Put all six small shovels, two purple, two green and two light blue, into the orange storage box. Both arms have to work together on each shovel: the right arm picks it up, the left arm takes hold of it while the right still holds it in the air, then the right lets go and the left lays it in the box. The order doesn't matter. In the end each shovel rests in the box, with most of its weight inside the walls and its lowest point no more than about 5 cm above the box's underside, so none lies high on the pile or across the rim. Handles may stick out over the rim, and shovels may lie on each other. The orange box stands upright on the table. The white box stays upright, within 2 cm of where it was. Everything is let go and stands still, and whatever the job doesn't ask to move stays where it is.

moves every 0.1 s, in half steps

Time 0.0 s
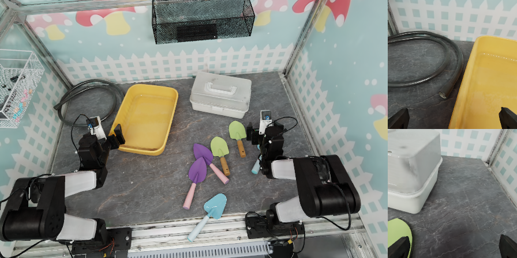C559 R568688374509534594599484496093 L407684366489532594599493514093

R496494496498500500493
R493488489496498502493
R485482481486496505489
R480474476477494508493
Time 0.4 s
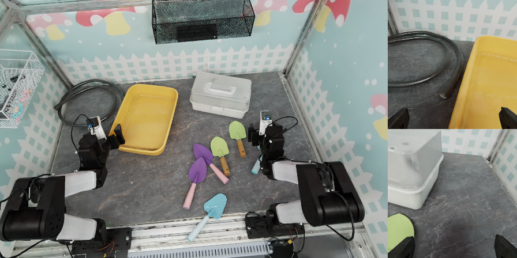C559 R568687372509538592599484497082 L407684366489532594599493514093

R472476472465494511489
R466486465455492513493
R461504451441492514489
R459520437431492513492
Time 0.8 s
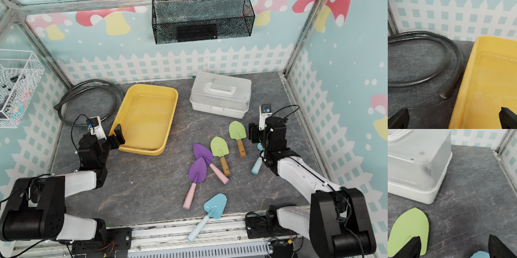C559 R563681369504553585599488503068 L407684366489532594599493514093

R453526424421494514489
R452526414415494514493
R449532402405498511489
R448542392397500506492
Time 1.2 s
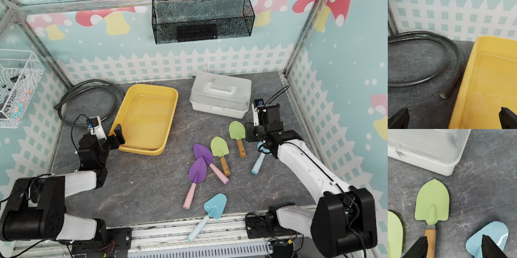C559 R555682362498580560599496510055 L407684366489532594599493514093

R450552386402504503493
R458550387408506497500
R473540402432508497500
R481528424454508497500
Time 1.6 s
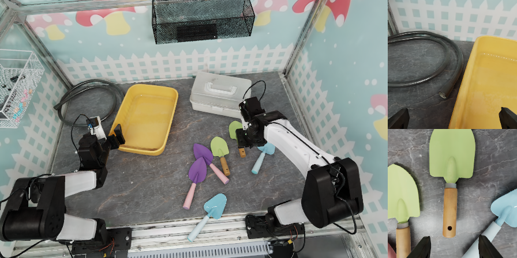C559 R548690349499597524599498511050 L407684366489532594599493514093

R492512447474508500500
R496502470486506501500
R499500482490504501500
R499498486492502501500
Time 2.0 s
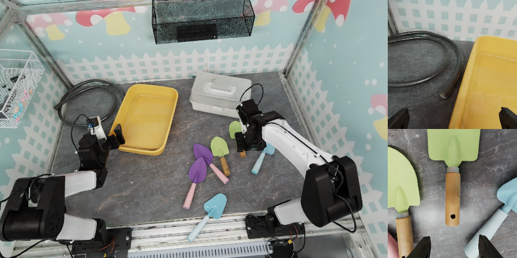C559 R547691346500598519600498509050 L407684366489532594599493514093

R499498488494502502500
R499498488494502500500
R499498492
R498496496
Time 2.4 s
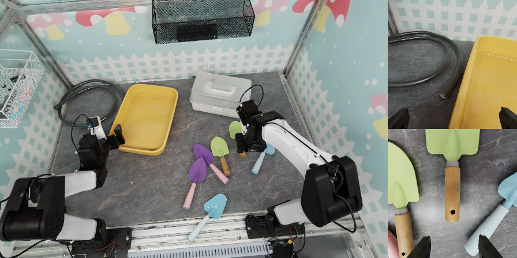C559 R548691344500599516600498508050 L407684366489532594599493514093

R496496500
R496496502
R498498502
hold
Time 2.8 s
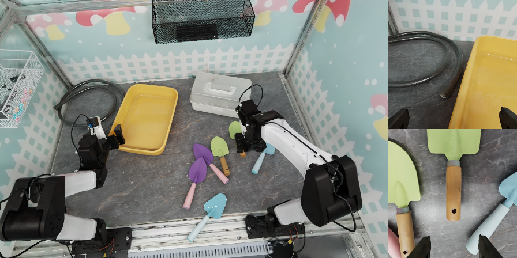C559 R547691344500599516600499508050 L407684366489532594599493514093

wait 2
R501528508
R501558516
R501584518500502500500
R503596516
